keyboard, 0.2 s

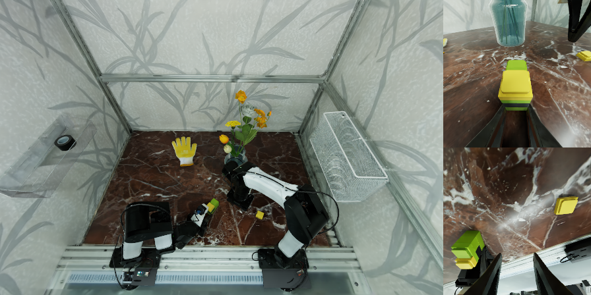R 75 799 311, -5 99 -14, 84 -4 -54, 48. L -70 874 303, 55 41 73, 80 0 -60, 31. Camera 886, 0 77 64, 100 0 0

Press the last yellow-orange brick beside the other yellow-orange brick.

R> d29 f4 s5 i2 q1 l1 L> x12
